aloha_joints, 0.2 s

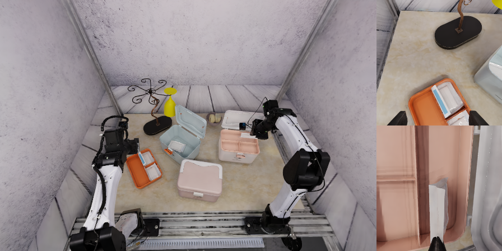R joints -3 105 99 -67 -10 -86, 414 -297 193, 30 17 -94, 95 -12 28, 1. L joints 10 62 56 -35 5 3, 329 349 245, 75 5 -65, 7 -100 0, 60. Camera -121 75 900, 65 -2 -76, -2 -100 1
[0.170, 1.086, 0.985, -0.617, 0.081, 0.058, 0.65, -0.053, 1.839, 1.734, -1.168, -0.180, -1.500, 0.01]

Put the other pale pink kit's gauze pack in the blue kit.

[0.170, 1.086, 0.985, -0.617, 0.081, 0.058, 0.66, -0.049, 1.851, 1.744, -1.187, -0.178, -1.497, 0.00]
